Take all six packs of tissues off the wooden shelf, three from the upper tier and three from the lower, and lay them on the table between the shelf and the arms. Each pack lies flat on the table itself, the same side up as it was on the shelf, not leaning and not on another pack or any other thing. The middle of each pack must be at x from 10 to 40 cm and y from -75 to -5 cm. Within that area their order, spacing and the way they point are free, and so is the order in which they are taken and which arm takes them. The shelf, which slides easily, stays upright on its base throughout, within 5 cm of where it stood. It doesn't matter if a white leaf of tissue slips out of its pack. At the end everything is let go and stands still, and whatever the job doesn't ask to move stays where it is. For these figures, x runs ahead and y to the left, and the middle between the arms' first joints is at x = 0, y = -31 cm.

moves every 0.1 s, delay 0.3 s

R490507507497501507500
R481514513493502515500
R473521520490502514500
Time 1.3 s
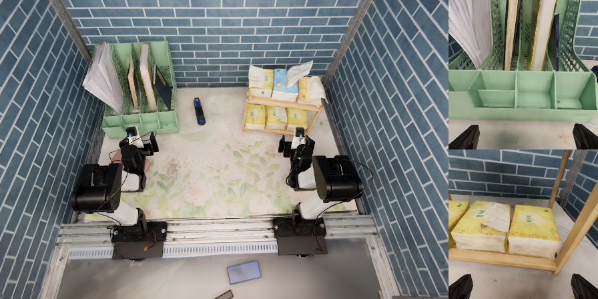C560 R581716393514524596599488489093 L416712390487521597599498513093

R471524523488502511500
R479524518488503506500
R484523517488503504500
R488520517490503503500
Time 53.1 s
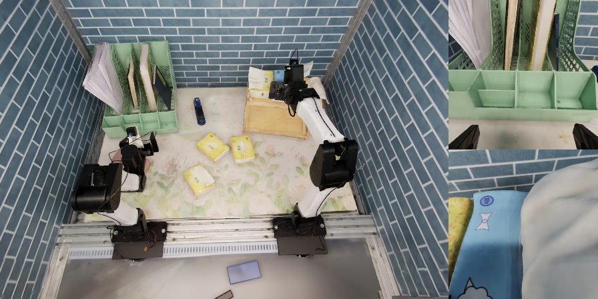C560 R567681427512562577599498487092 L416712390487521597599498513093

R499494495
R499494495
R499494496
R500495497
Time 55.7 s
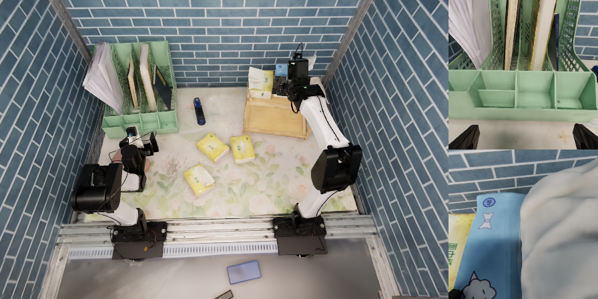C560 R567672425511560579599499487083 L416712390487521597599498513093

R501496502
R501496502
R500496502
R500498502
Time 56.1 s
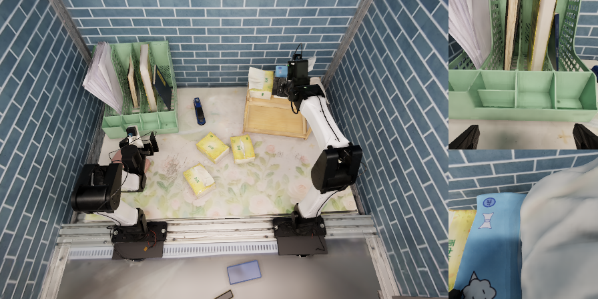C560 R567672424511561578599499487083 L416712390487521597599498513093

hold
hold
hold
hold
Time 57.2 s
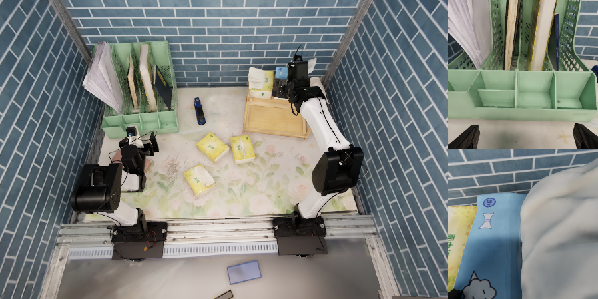C560 R567674419512562577599498486083 L416712390487521597599498513093

R494500453503502499500
R495502454503502499500
R497505453502502499500
R500507467
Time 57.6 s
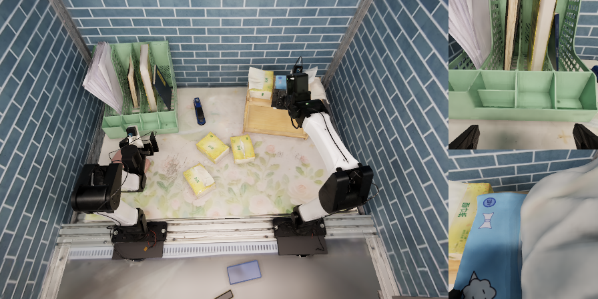C560 R564671406511559580599499487083 L416712390487521597599498513093

R500514468500500499500
R499522467500499499500
R496529460499498499500
R495530465501496499500
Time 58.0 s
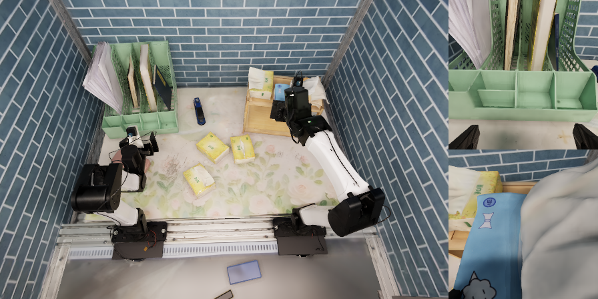C560 R562670395511556582599500486083 L416712390487521597599498513093

R496533472502495500500
R498540477501494499500
R496543484501492499500
R493542489501490500500
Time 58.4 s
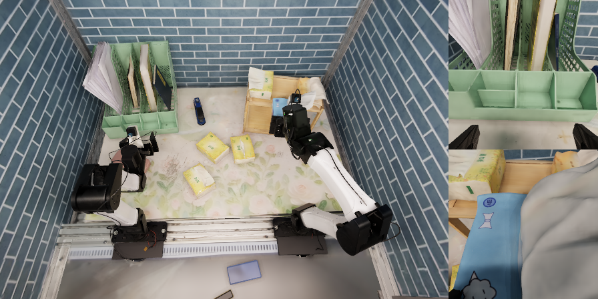C560 R561680382508557582600499491083 L416712390487521597599498513093

R491541493502488501500
R491526497503490501500
R492526498503489501500
R493528499504489501500
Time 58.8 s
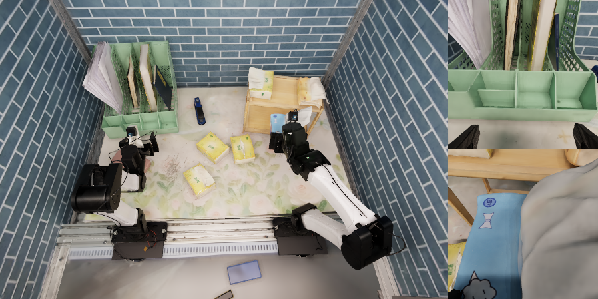C560 R561696377503559580600498497083 L416712390487521597599498513093

R494539497503488500500
R494530497502490500500
R492527499503489500500
R492528501504488501500
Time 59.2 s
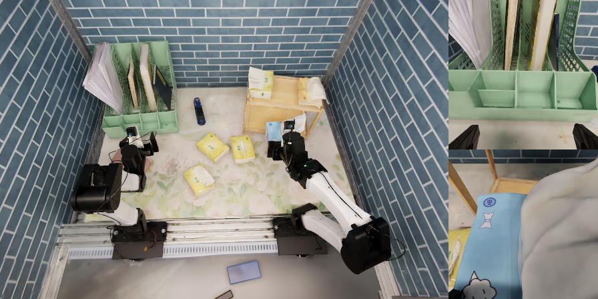C560 R560707375497560580600499504083 L416712390487521597599498513093

R493539499502488500500
R494532497501489499500
R492524498502489500500
R492516500505490501500
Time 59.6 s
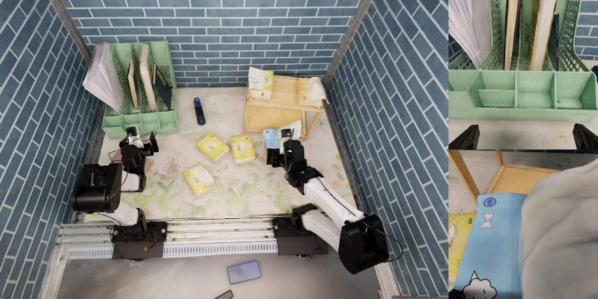C560 R560718374492561579599499511083 L416712390487521597599498513093

R494520498503490501500
R494521496502491500500
R494516497502492500500
R494512497503492500500
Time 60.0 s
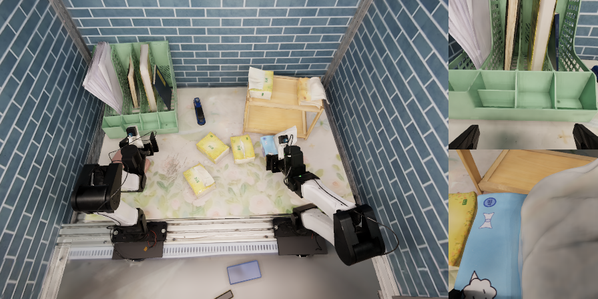C560 R559725373486561578598500518083 L416712390487521597599498513093

R495510497503493500500
R497510496503494500500
R496509496502494500500
R497510495501495500500
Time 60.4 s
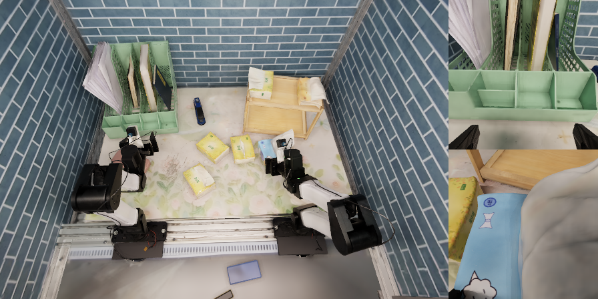C560 R559730373483561577598500522083 L416712390487521597599498513093

R497511495501496500500
R497510495501496500500
R498508494501497500514
R498504495501497500510
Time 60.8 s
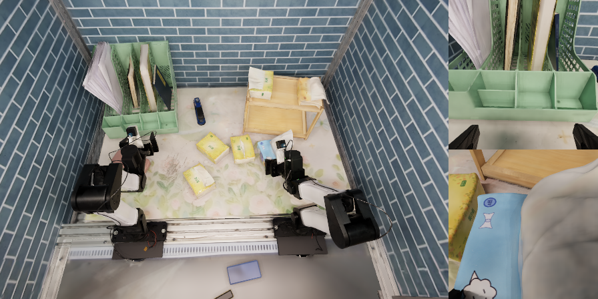C560 R558732374481561577597500524083 L416712390487521597599498513093

R498503495501497500507
R498505493500497499500
R498506493500497499500
R499506493499497499500
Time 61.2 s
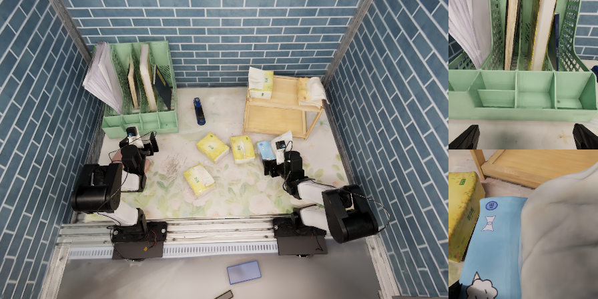C560 R558732374481560578597500524092 L416712390487521597599498513093

R499506494
R499504496
R499503497
R500503497
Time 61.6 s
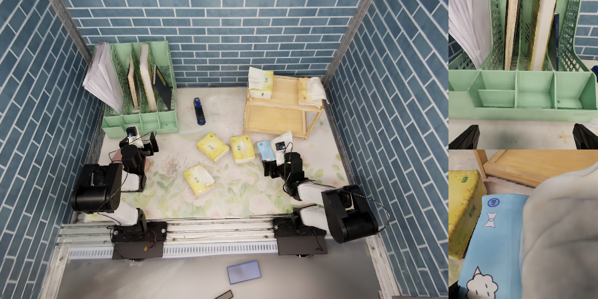C560 R558733373480559578597499526092 L416712390487521597599498513093

R500503498
R500502498
R501502498
R501502498
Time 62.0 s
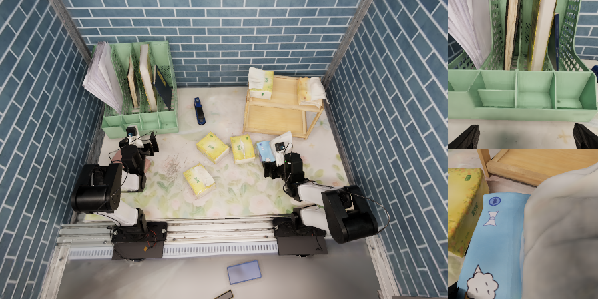C560 R558733373479559578596499527092 L416712390487521597599498513093

R501502499
R501502499
R501502499
hold
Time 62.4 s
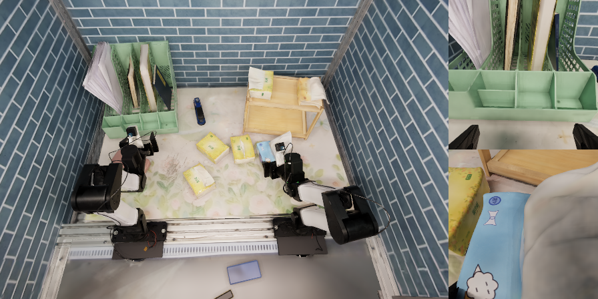C560 R558733372479559578596499527092 L416712390487521597599498513093

hold
R501485500
R500469500
R503457489
R505451479
R517453484498505500500
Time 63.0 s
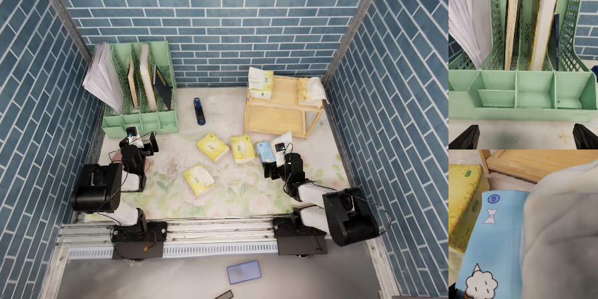C560 R558731371479561577596499527092 L416712390487521597599498513093

R527455495494510499500
R534453514493513499500
R534450525496513499500
R533447532499512500500
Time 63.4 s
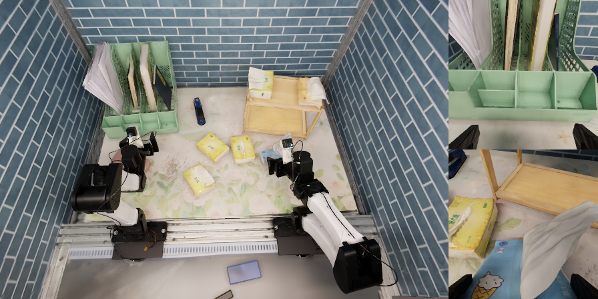C560 R563713369482556581598499521092 L416712390487521597599498513093

R531443535502511500500
R531439538504511500500
R531437539505511499500
R532437542505512499500
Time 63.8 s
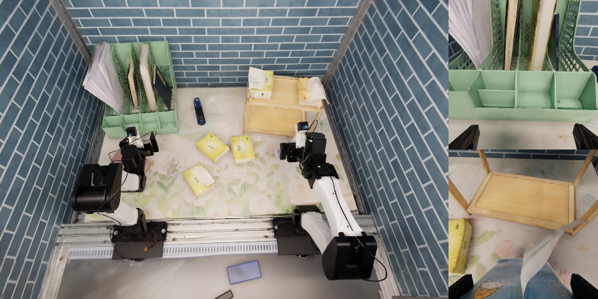C560 R575700377496562578600500505092 L416712390487521597599498513093

R534440544505513499500
R525459534504510499500
R518474524504508499500
R511486515504506498500
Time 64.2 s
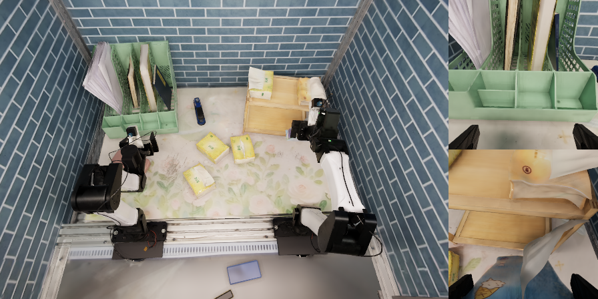C560 R584683390504562579600500495092 L416712390487521597599498513093

R509487515504505498500
R509485516505505498500
R508482518507504499500
R508481518507504499500
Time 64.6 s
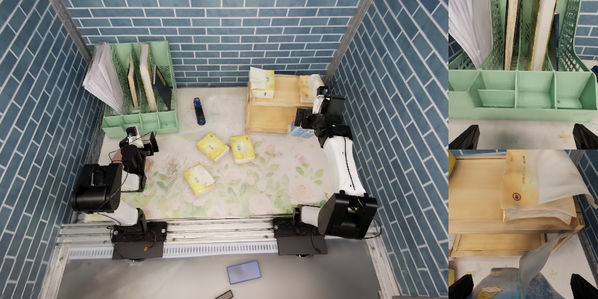C560 R587682395506563577600500492092 L416712390487521597599498513093

R507480516508504498500
R506481513507503499500
R505482511507503499500
R505482510506503499500
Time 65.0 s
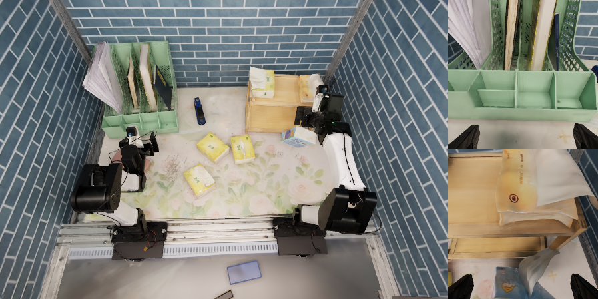C560 R587682397507563577600500491092 L416712390487521597599498513093

R505483510506503499500
R505483510506503499500
R504486508505503499500
R503491505504502500500
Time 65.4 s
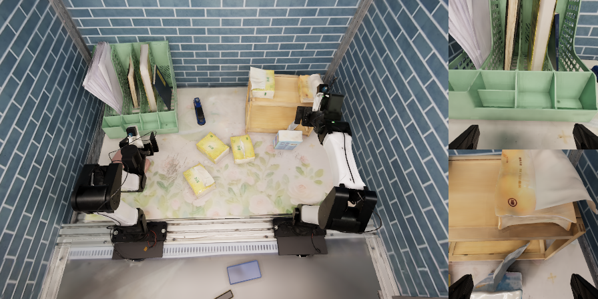C560 R588681398508563578600500490092 L416712390487521597599498513093

R501496503
hold
hold
hold
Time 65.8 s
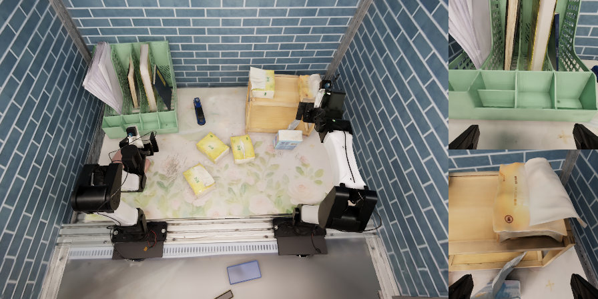C560 R589678400510559580599500488092 L416712390487521597599498513093

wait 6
R505500494499495500500
R510499490499491500500
R511498489499490499500
R502499495499490499500
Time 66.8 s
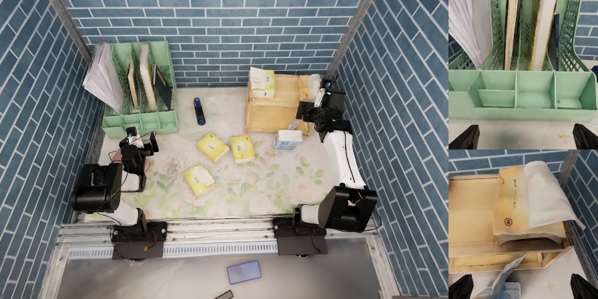C560 R589677400510558581599500487092 L416712390487521597599498513093

R493499501500491499500
R491499505500493500500
R493500508500495500500
R494499510500496500500
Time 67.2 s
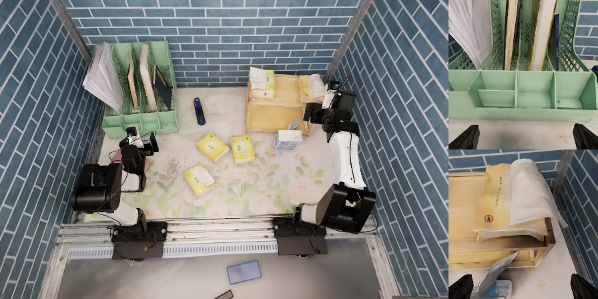C560 R594678399507559581600500491092 L416712390487521597599498513093

R494498510501496499500
R495496510502496499500
R495495507502496499500
R495494505502497499500
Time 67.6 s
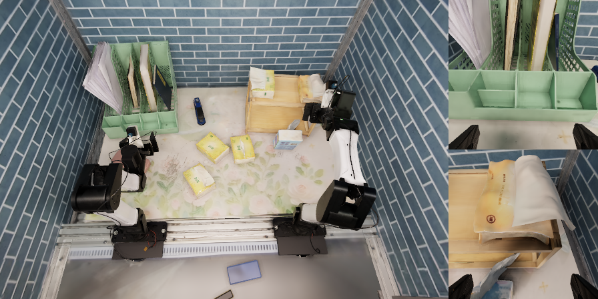C560 R594679401506560580600500492092 L416712390487521597599498513093

R495494503502497499500
R495494503502497499500
R495494502501497499500
R495494502501497499500
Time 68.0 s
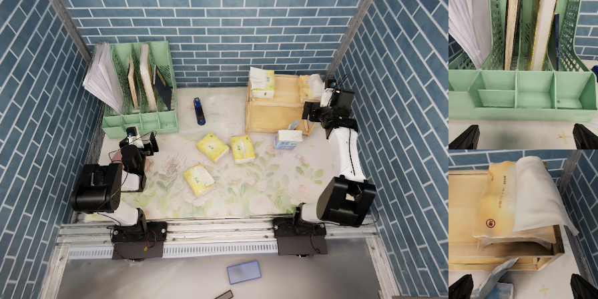C560 R594680402506560580600500493092 L416712390487521597599498513093

R496496502501497499500
R497499500
R498501500
R499501500
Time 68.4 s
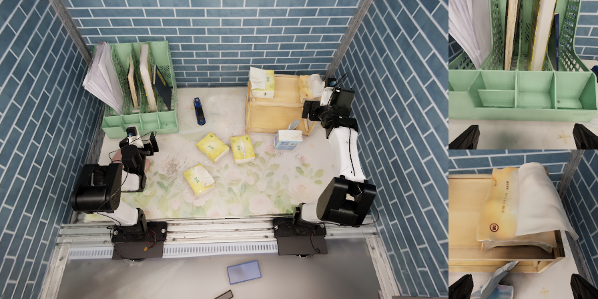C560 R593678403505558581600500494092 L416712390487521597599498513093

hold
hold
hold
hold
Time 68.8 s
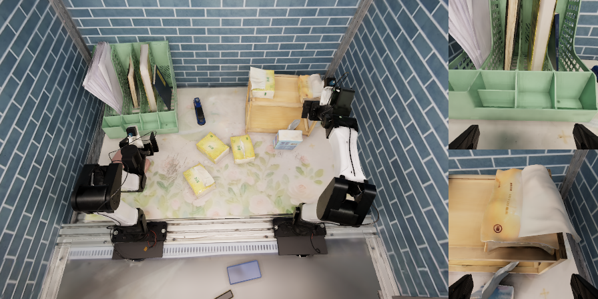C560 R593678403504558581600499495092 L416712390487521597599498513093

R499504512
R499506523
R499505526
R502502524
R504496520502502500500
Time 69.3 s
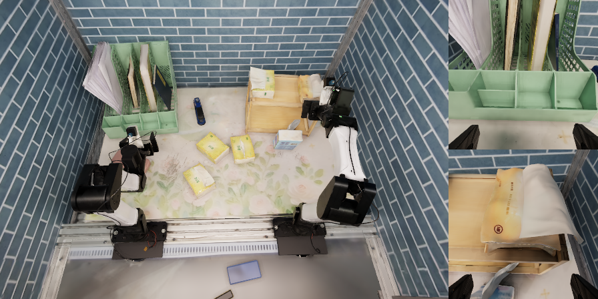C560 R592679406503560580600500497092 L416712390487521597599498513093

R505493516503502500500
R502495513503504500500
R499499510502505500500
R498500509501506500500
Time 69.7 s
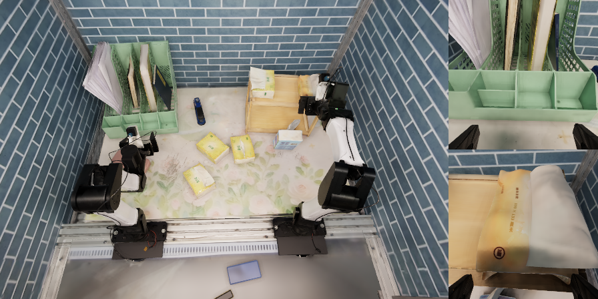C560 R592681413501560580600500499092 L416712390487521597599498513093

R500500510501506500500
R503499510501507500500
R504499510502507500500
R504499510502507500500
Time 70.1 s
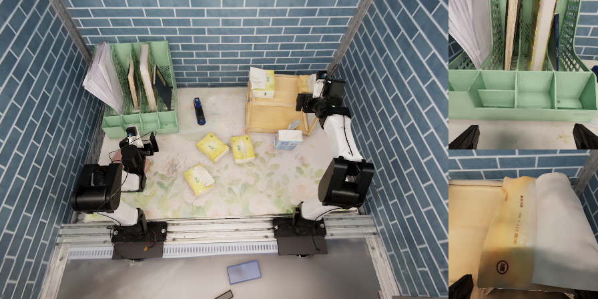C560 R589682415502560580600500498092 L416712390487521597599498513093

R504498508502506500500
R504497506502505500500
R504496503502504501500
R505496502502504501500
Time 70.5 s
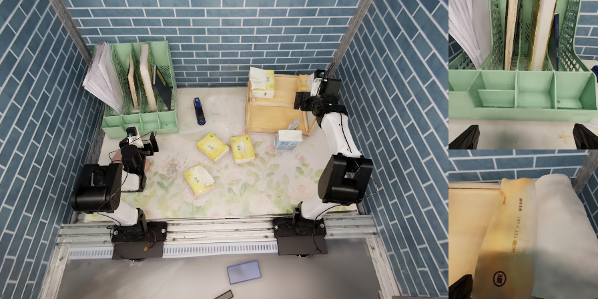C560 R589683418504560580600499495092 L416712390487521597599498513093

R504496502502504500500
R504496502502504500500
R504497502501503500500
R503498501
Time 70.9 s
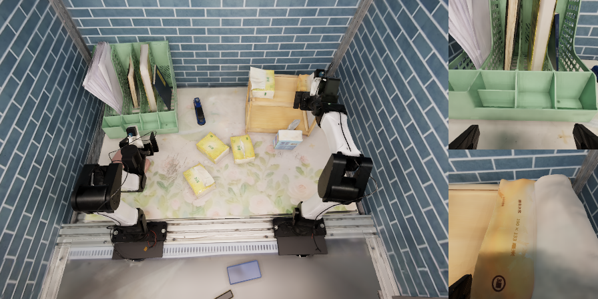C560 R589682418505560580600499494092 L416712390487521597599498513093

R502499501
hold
hold
hold
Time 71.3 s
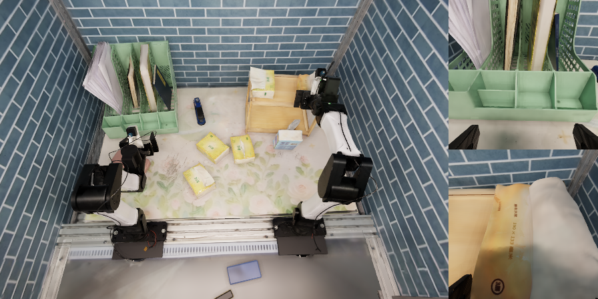C560 R590681419507559581600499492092 L416712390487521597599498513093

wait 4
R500500500500500500494
R500500500500500500494
R500500500500500500488
R500500500500500500488
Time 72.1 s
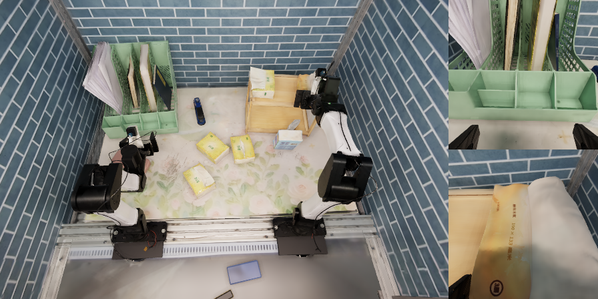C560 R590682419507559580600499491090 L416712390487521597599498513093

R500500500500500500488
R500500500500500500488
R500500499500500500488
R500500499500500500488
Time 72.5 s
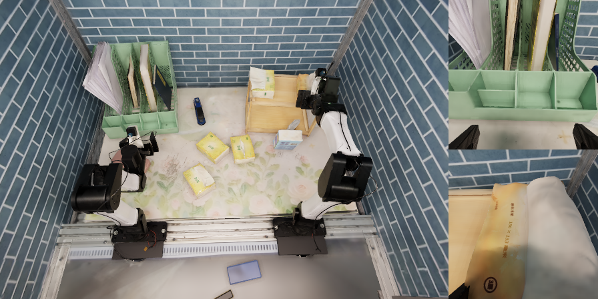C560 R590682419507559580600499491075 L416712390487521597599498513093

R500500500500500500488
R500500500500500500494
R500500500500500500494
R500484498500500500494
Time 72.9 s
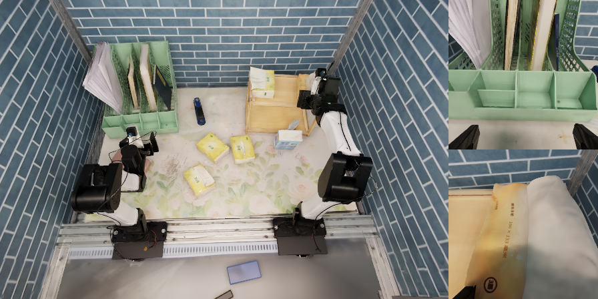C560 R590682419507559580600499491069 L416712390487521597599498513093

R499468496500500500504
R499470496
R499482495
R499502493497500501500
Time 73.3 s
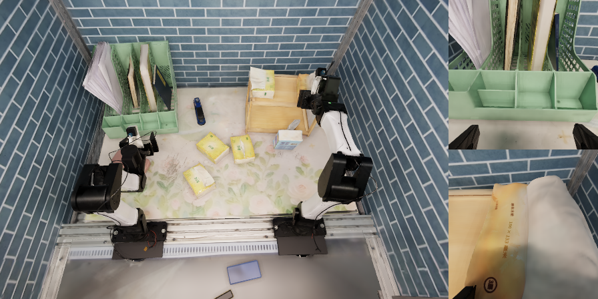C560 R590678419507559580600499491069 L416712390487521597599498513093

R499506493496500501500
R499503495
R500501496
R500500497
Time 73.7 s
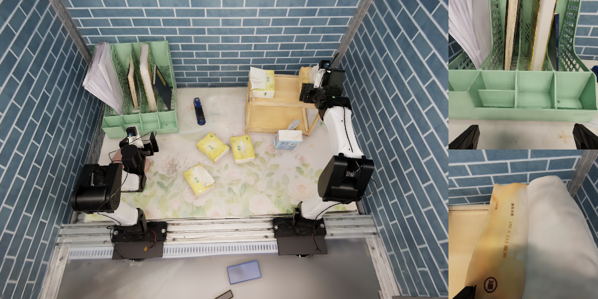C560 R590673419508558581600499491069 L416712390487521597599498513093

R500499498
R500498498
R500498499
R500498499
